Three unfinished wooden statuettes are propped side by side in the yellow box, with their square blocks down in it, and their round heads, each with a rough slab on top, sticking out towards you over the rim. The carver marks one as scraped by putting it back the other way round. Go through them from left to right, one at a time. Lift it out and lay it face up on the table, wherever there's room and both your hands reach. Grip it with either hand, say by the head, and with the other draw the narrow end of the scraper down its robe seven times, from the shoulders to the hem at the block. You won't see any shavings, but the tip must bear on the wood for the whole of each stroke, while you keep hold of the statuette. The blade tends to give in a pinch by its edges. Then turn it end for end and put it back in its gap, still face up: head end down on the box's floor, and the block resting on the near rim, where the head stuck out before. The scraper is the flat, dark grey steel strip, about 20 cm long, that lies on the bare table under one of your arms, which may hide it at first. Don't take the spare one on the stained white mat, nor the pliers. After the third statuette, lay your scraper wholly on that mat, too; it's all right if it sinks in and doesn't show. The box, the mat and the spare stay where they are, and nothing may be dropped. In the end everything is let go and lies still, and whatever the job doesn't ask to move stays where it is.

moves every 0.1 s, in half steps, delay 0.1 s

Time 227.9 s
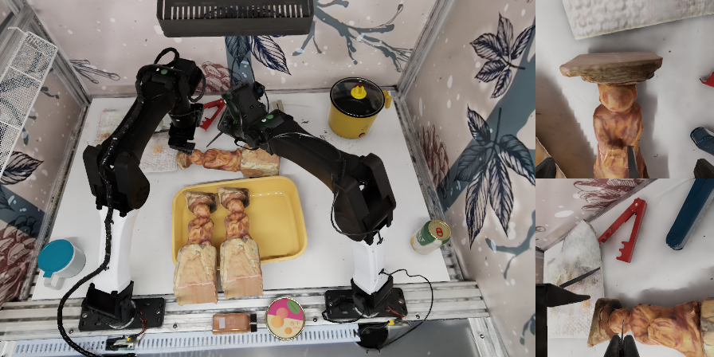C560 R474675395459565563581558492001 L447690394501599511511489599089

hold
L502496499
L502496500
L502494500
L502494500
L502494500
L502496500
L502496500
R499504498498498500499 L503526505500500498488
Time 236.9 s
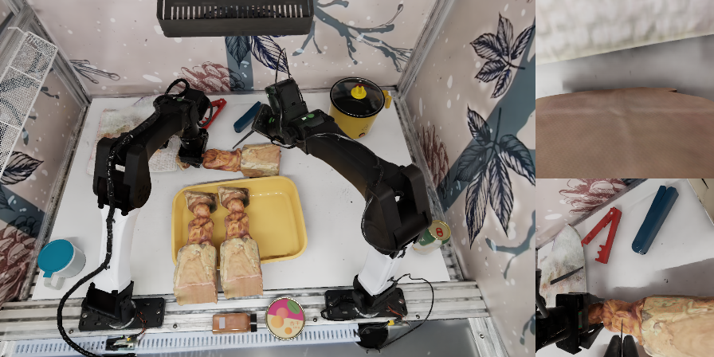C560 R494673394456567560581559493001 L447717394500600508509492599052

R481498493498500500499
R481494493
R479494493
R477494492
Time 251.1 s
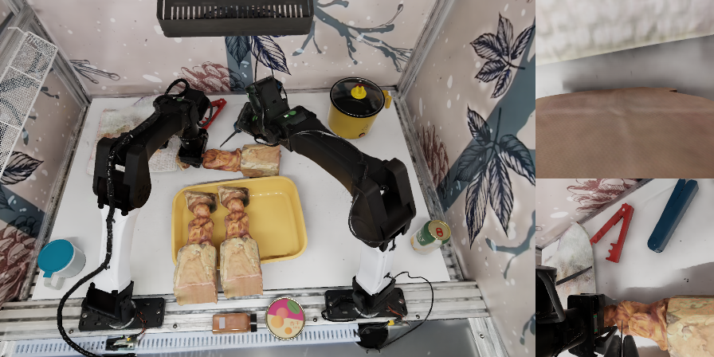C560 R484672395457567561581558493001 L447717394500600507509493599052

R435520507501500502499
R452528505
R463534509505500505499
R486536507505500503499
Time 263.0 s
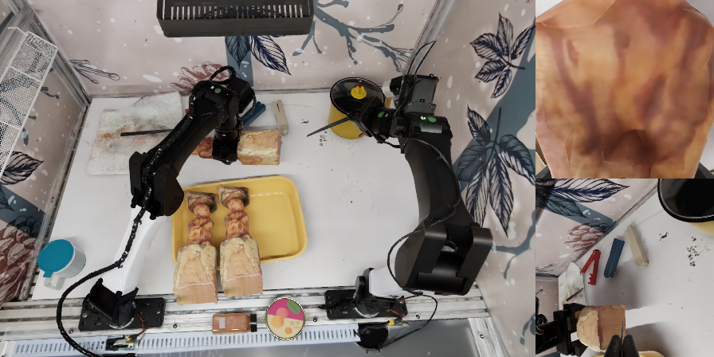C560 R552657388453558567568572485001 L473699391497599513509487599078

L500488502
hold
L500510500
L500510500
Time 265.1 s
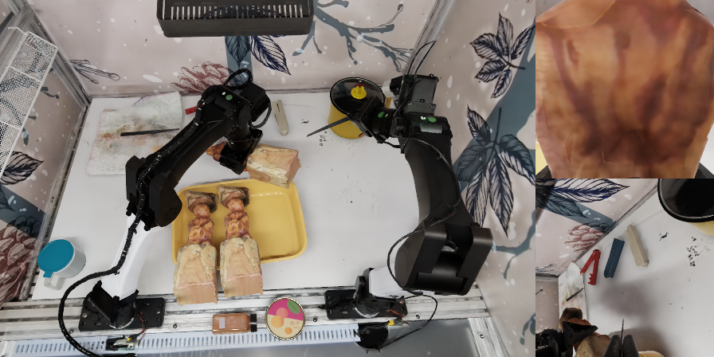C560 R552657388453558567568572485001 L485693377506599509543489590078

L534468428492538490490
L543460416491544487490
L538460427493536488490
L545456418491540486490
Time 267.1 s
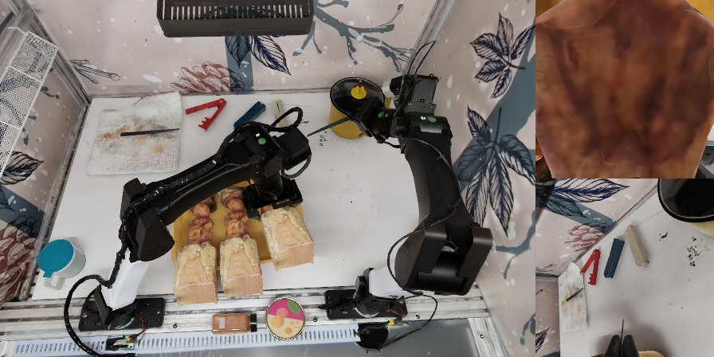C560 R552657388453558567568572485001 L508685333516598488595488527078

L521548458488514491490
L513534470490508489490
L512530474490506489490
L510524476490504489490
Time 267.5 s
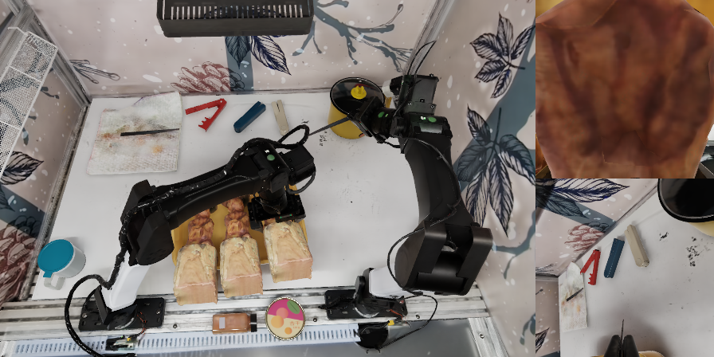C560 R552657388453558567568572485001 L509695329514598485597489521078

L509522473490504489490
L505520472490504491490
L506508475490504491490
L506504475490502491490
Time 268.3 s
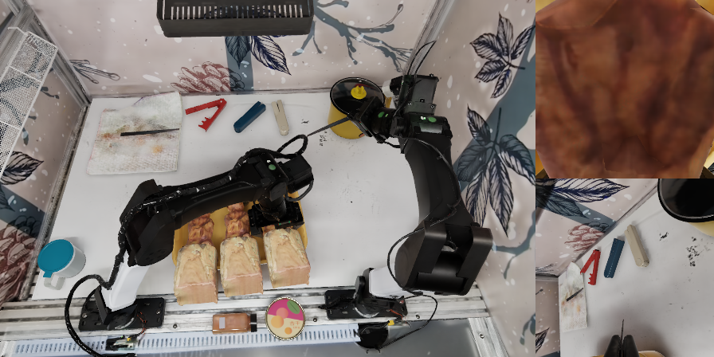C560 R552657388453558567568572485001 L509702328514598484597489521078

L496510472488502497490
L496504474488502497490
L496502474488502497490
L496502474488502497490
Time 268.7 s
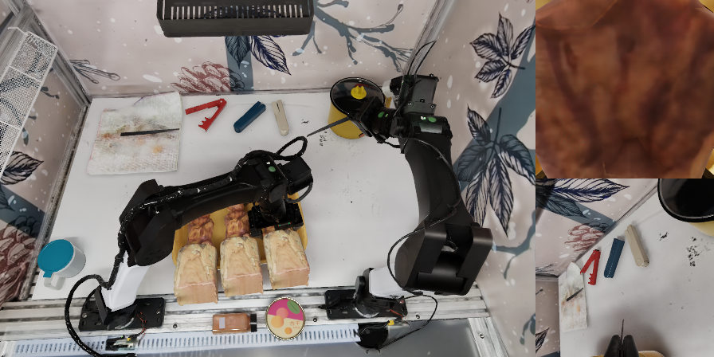C560 R552657388453558567568572485001 L509703328515598484597489521078

L496502474488502497490
L496502474488502497490
L496504474488502497490
L496502474488502497490
L495502476490502500490
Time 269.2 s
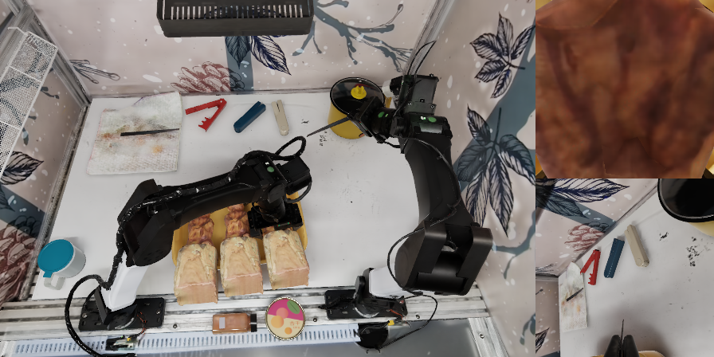C560 R552657388453558567568572485001 L509703327516597483597487521078

L495500480491502502490
L496500483493502502490
L496500485493502502490
L496500485495500503490
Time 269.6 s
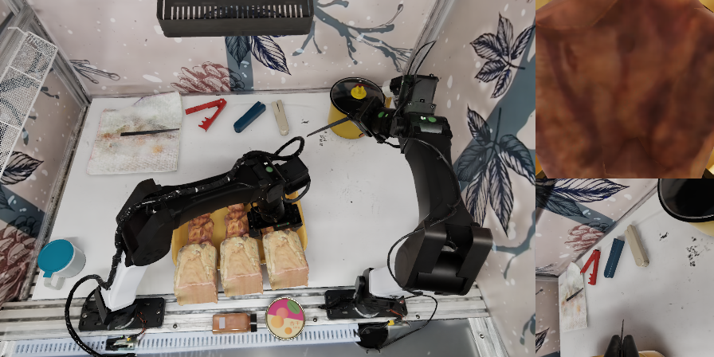C560 R552657388453558567568572485001 L509703327517597482597486521078

L493500486495500503490
L493500486495500505490
L495500488495500503490
L494500490
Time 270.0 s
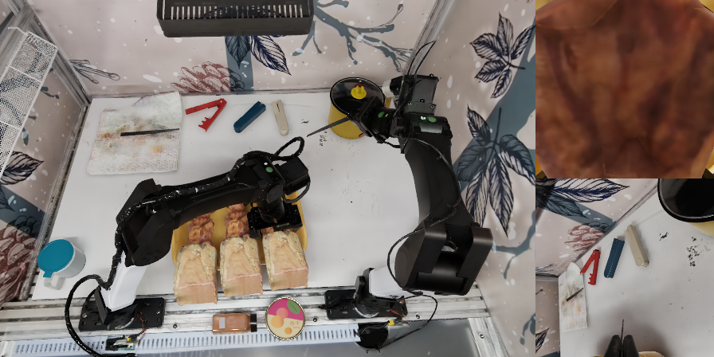C560 R552657388453558567568572485001 L509703326517597481597487520078

L496500493
L495500495
L497500497
hold
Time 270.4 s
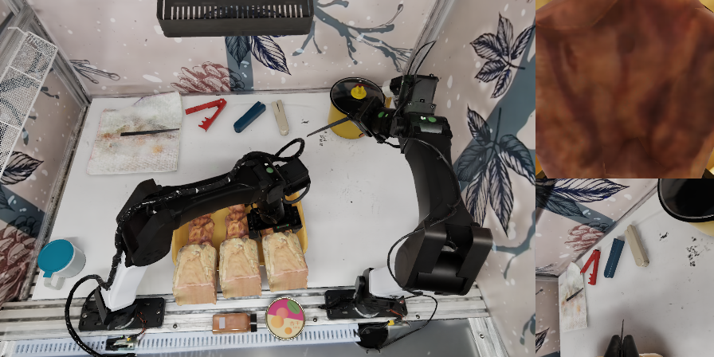C560 R552657388453558567568572485001 L509703325517596480597487520078

hold
L498500501500498502514
L498500501500498502509
L498500501500498502508
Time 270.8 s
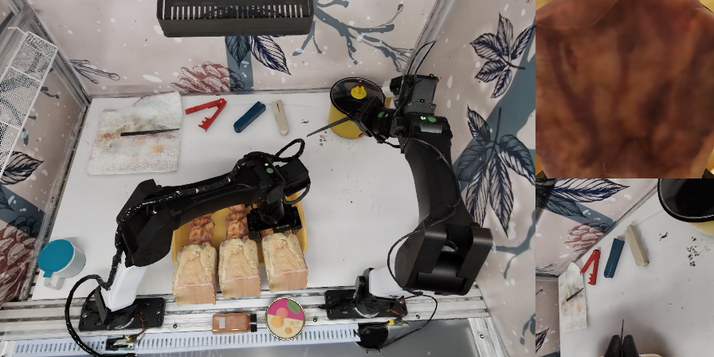C560 R552657388453558567568572485001 L509703325517596479597487520083

L496512509505500505500
L498526518508500508500
L496530524508500508500
L497530522508500508500
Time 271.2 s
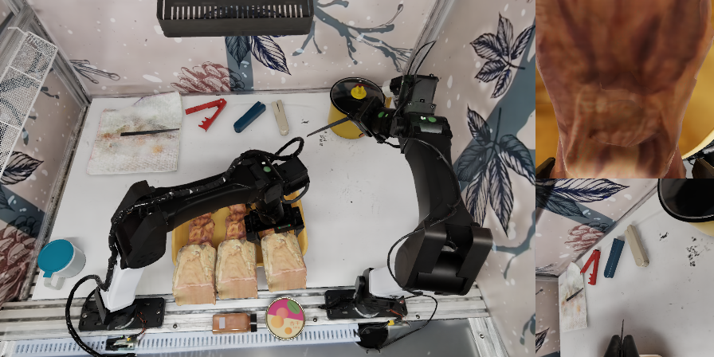C560 R552657388453558567568572485001 L509699322520595476597486521087

L491516529506500508500
L486500534504500507500
L477466536502502507500
L470436538501502504500
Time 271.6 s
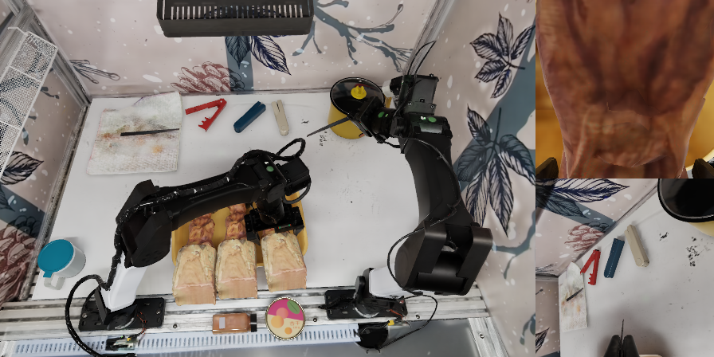C560 R552657388453558567568572485001 L508700323515596476597490521087

L476448533
L478446530502500499500
L481444526503498495500
L489440528504496491500
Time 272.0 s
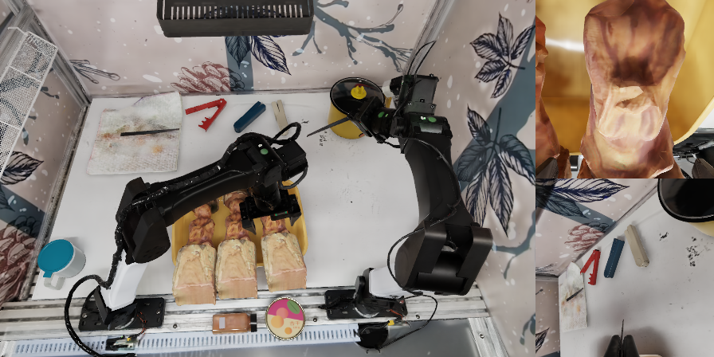C560 R552657388453558567568572485001 L505691327515596477597490522087

L476438539508488483500
L460438546509480480500
L459442543509480480500
R484502500501500502499 L454440546510476476500
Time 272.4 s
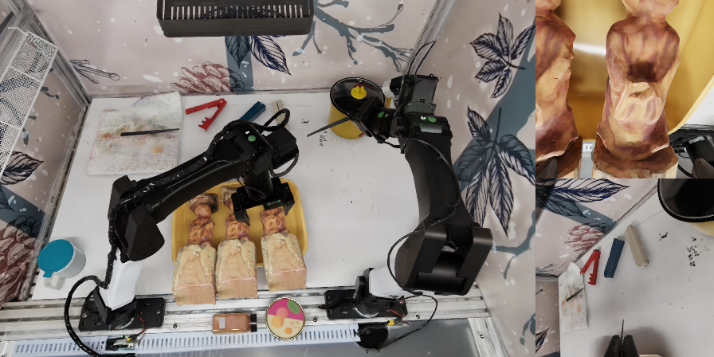C560 R552657388453558567568572485001 L500684332518596479595488528087

R467504498 L452450546510472476500
R459506498503500505499 L448462543507472479500
R439502498504502507499 L445464548507468481500
R426498499508504510499 L445466550505464481500
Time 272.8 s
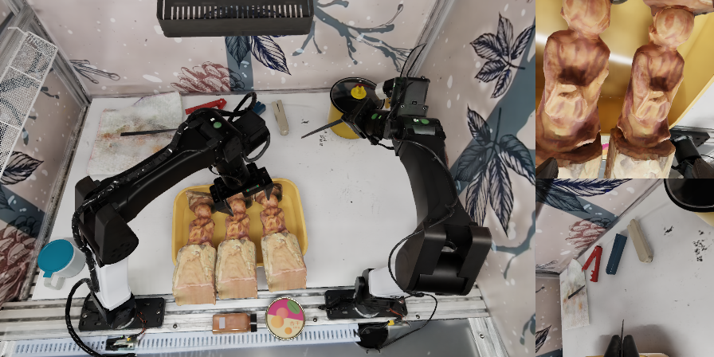C560 R547659388452558566567573485001 L490678337526595483590483541087

R434494502508506510499 L453472542504468484500
R432494502508504510499 L455476541503470486491
R433496504508506510499 L458480537503470486491
R424500498508502510499 L454484536501470488495
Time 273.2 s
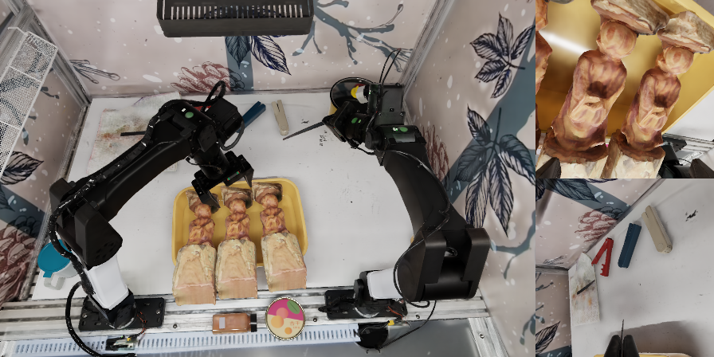C560 R535660387448555566564576487001 L481676342531594487581482556081

R419502495508502510499 L451484540501468488494
R420498497508502510499 L453482542501468488494
R422496500508502510499 L452484538500468490500
R420496499507502512499 L450484535500468490495
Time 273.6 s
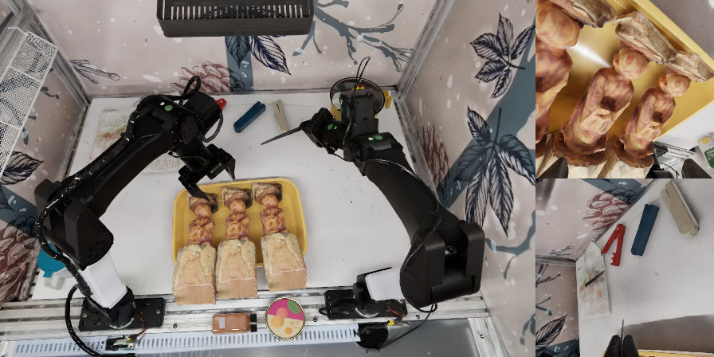C560 R521662384444552564561578489001 L472675347534593488571483569073

R420504499507502512499 L449484533500466492495
R420514499505502512499 L447484532500468492500
R418518501504502509499 L447484532500466492494
R417516503504502509499 L445484530500466492494
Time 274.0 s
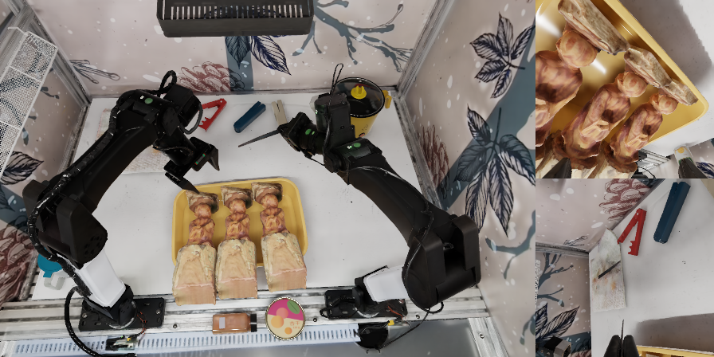C560 R507662381439548563557582494001 L463675352536593492558485580067

R417514503503502511499 L446484528498468493500
R417514503503502511499 L445484530498468493494
R418514501503502511499 L445484530499468494494
R418514501503502511499 L446484534500466492500
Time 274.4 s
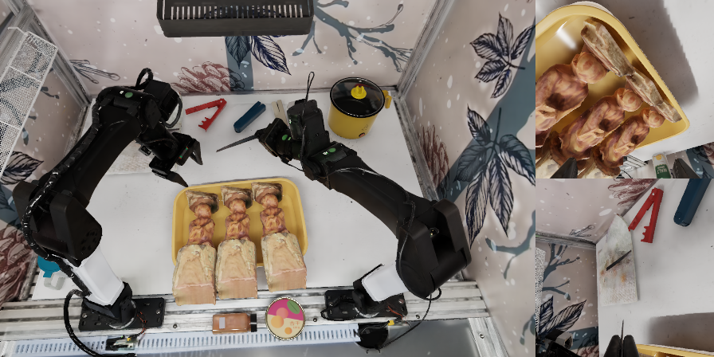C560 R492665379435545561554584495001 L454675356537593494543489589059

R416510500503502511499 L446484536499466494495
R413506502505502512499 L445484538499466494495
R413498504507500514499 L447484539499468494500
R411490503509500514499 L447490539499468494494
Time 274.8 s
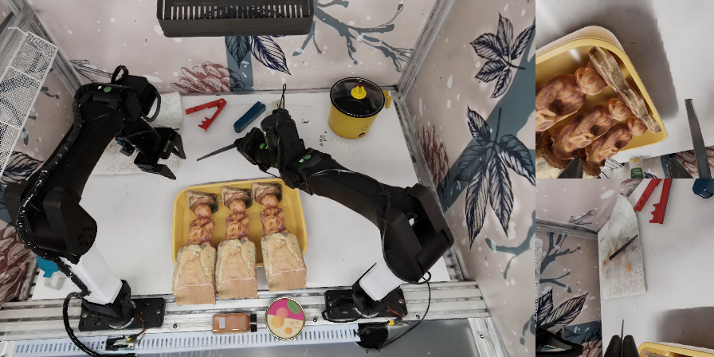C560 R479671376432545557552585495001 L444673360539592498527491596054

R410488505509500514499 L447494539497468495494
R409488503509500514499 L447496541497466495500
R413492502507500514499 L451494540499470496500
R421496502505502512499 L457494535501476496500
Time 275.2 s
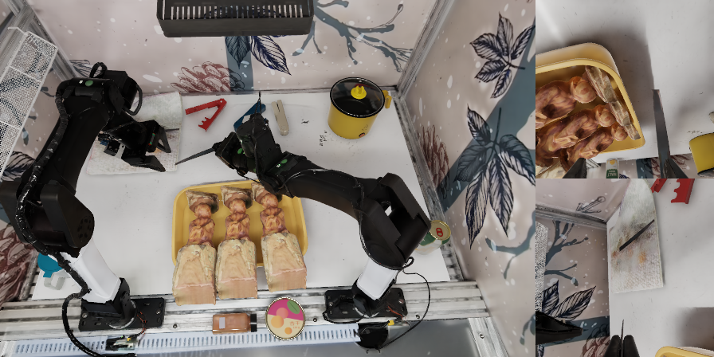C560 R465673374428542555549587498001 L436673364539592501511494599048

R433494504505502512499 L464494530501480494500
R443492505505502512499 L471494528503484495500
R461490507506502510499 L480496524503488495500
R468490507504502507499 L487496519505492497500
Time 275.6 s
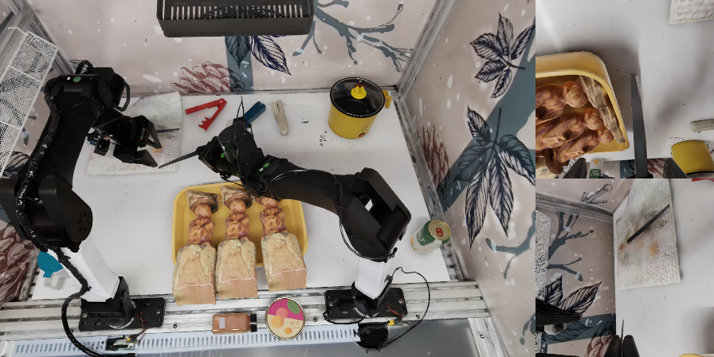C560 R455674373426539554546589499001 L430673367539592503502496600048

R470490505505502505499 L494496517505496497500
R468492505505502505499 L494496515505496497500
R469496501503502505499 L494496515505496497500
R471500501 L494498515505496497500
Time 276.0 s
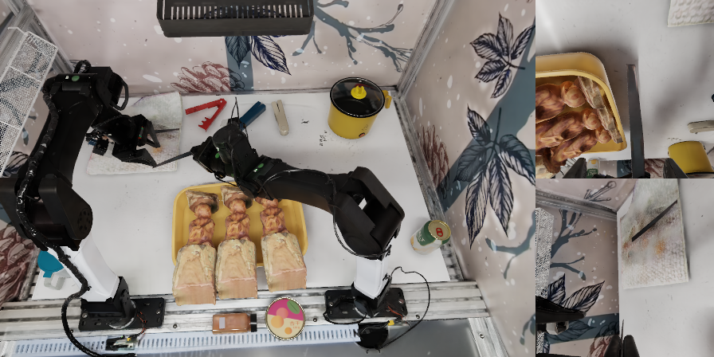C560 R452674372425538554545589499001 L430673367539592503500496600048

R472500504503500505499 L494498515505498497500
R472498504 L497498514505498497500
R476496505505500505499 L500498510
R481494504 L501498506
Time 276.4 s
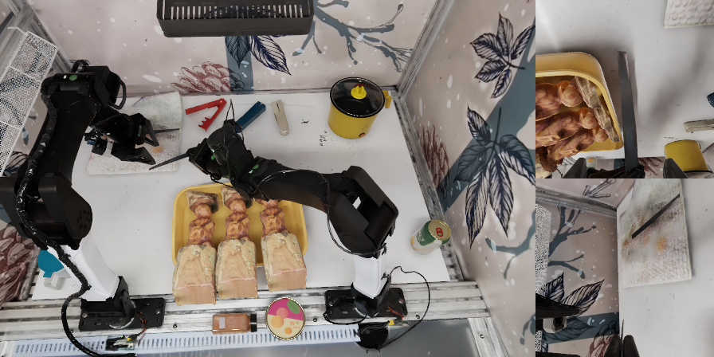C560 R449676372424538553545589499001 L429672369541591504499496600048

R485490504505502505499
R486490505
R486492505
R488492505
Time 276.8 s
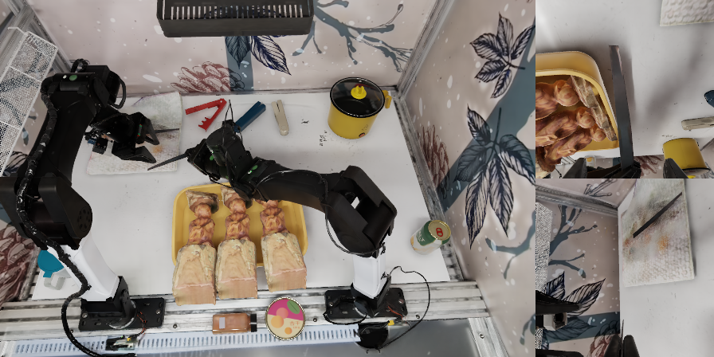C560 R449676372424537553544590500001 L429672369541591505499495600048

R491494504
R495496503
R498498501
hold
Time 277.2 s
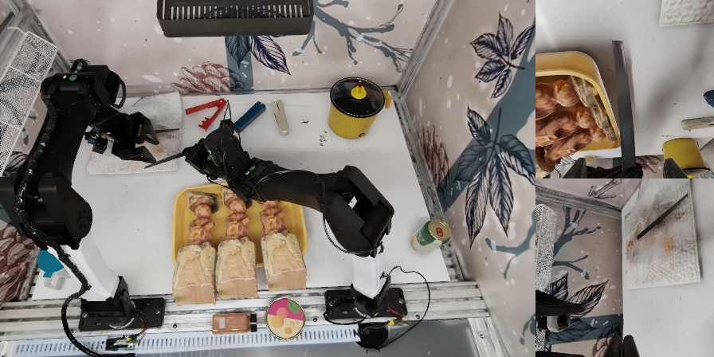C560 R447675372424535554543590501001 L429672369541591506499494600048

hold
hold
hold
L507516504500498500489
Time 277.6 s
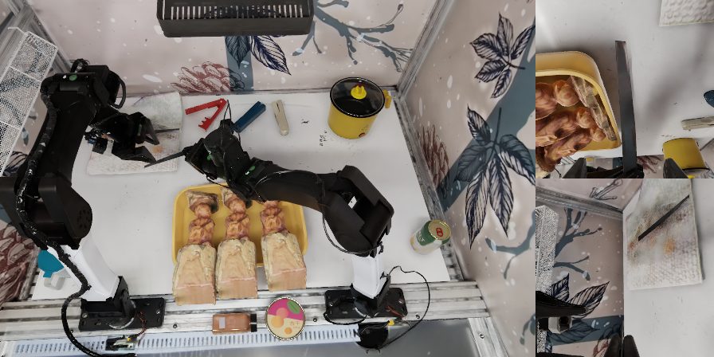C560 R447675372424535555542591501001 L429672369541591506499494600048

L515528508500496500489
L520536509500494500494
L522532510
L520518509
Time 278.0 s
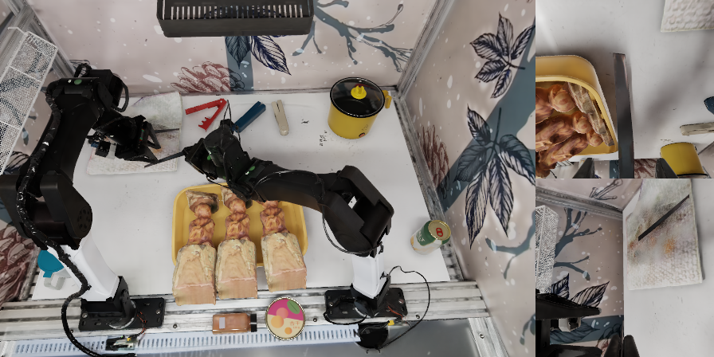C560 R447675372424535555542591501001 L430677370541591505496496600038

L519512505504498501492
L516512500502498500492
L517516496
L515512496
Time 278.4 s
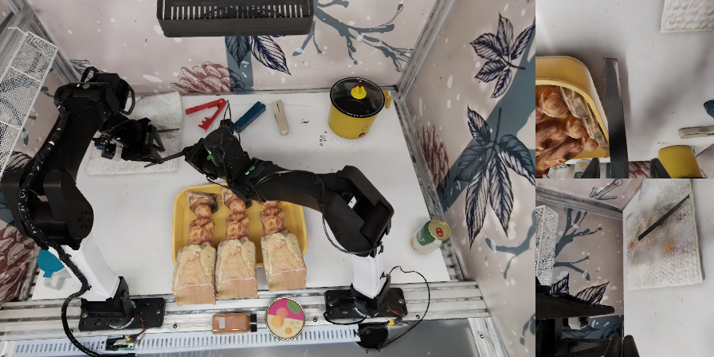C560 R447675372424535555542591501001 L431680371541591506495496600031

L515510496502500500500
L516508494
L514502493
L514496495
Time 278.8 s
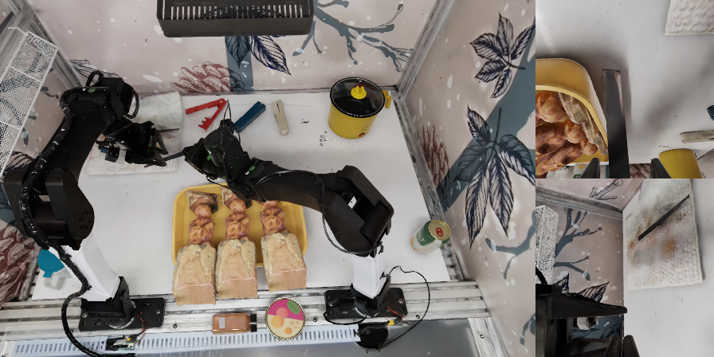C560 R447675372424535555542591501001 L433683371541591505495496600031

L509492496
L510490494
L510492494501502502470
L510490492501502502470
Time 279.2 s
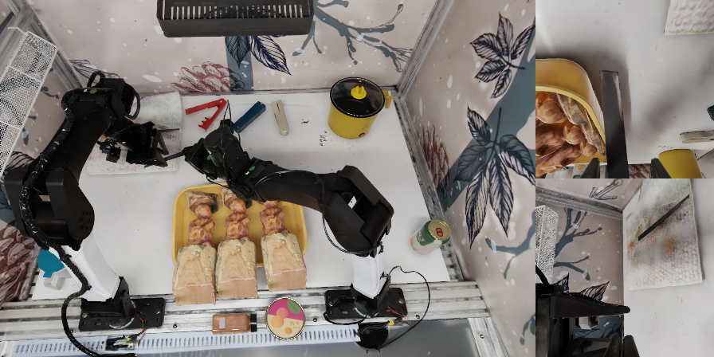C560 R447674373424535555542591501001 L433683371541591505495497600012

L507492496501502502488
L505494495502502500489
L507494496500502500489
R500504498 L507496498
